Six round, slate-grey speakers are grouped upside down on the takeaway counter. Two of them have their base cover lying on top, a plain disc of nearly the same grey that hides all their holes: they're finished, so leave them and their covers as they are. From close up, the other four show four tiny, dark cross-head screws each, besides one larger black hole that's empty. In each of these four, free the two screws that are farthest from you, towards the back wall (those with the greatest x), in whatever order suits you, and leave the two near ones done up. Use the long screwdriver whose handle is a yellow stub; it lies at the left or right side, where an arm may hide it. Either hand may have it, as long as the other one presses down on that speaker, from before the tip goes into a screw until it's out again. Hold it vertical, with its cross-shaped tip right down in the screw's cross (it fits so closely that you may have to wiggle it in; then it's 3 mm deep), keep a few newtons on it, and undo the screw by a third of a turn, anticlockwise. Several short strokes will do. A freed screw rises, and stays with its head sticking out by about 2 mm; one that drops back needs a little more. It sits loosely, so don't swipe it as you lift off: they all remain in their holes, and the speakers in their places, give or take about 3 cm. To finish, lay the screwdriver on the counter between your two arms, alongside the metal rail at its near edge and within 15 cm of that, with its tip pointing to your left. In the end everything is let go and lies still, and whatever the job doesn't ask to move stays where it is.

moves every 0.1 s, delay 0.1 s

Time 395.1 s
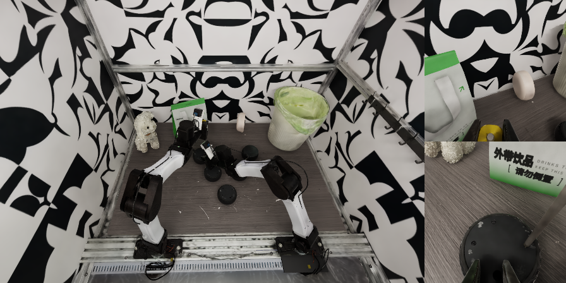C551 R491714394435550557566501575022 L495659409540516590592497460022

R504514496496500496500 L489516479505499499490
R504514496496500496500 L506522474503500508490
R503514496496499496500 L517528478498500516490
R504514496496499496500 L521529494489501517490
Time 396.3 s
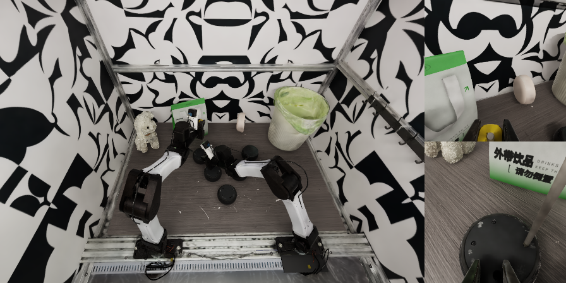C551 R491714394435550557566501575022 L492659407540509591592493461022

R503514496496499496500 L528530480495501519490
R503514496496500497500 L524530496486502516490
R504514496496500497500 L516528508480502511490
R504514496496500496500 L500523515480502502490
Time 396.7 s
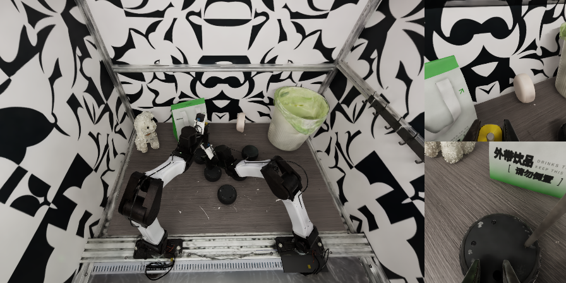C551 R491714394435550557566501575022 L499659406538513592592505461022

R504514496496500496500 L489519512484502496490
R504514496496500496500 L484516507488502492490
R504514496496499496500 L486513498494501494490
R504514496496499496500 L491511491499501497490
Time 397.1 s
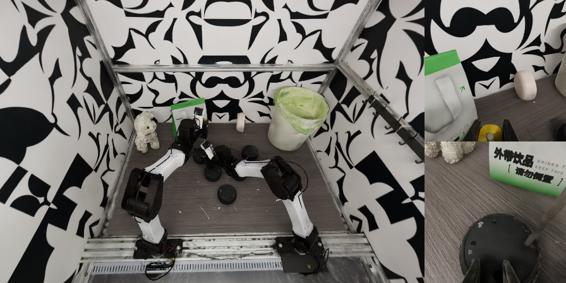C551 R491714394435550557566501575022 L495659410539517591592496461022

R504514496496500497500 L494510486503501500490
R504514496496500497500 L494509486
R504514496496500496500 L500505489502501502490
R504514496496500496500 L507501490502502504490
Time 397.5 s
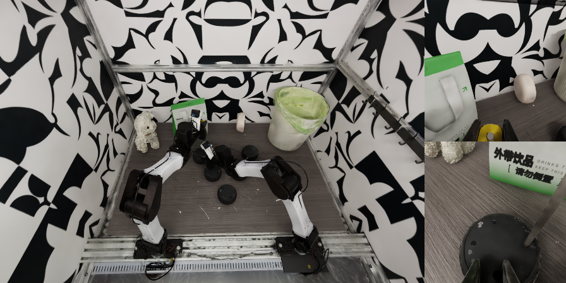C551 R491714394435550557566501575022 L494659408539512591592496461022

R504514496496500496500 L506501491501502504490
R504514496496499496500 L505501492501502504490
R504514496496499496500 L503501493500501503490
R504514496496500497500 L502501493
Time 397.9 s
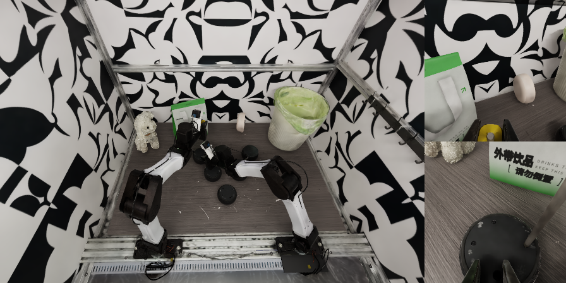C551 R491714394435550557566501575022 L495659408540512591592498460022

R504514496496500496500 L502501493
R504514496496500496500 L502501493
R504514496496500496500 L501502493
R504514496496500497500 L500501495
